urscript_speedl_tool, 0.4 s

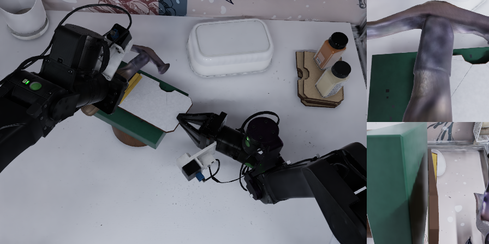R 28 696 361, -87 6 49, -4 -100 5, 5. L -110 608 399, 30 74 60, 85 8 -53, 31. Camera 833, 4 89 45, 100 -4 0

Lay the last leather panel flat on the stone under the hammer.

speedl(in_tool([-0.001, 0.001, 0.000, 0.00, -0.01, 0.00]), a=5) # right
rq_move(255) # right
speedl(in_tool([-0.017, 0.027, -0.008, -0.07, 0.00, -0.03]), a=5) # left
rq_move(253) # left
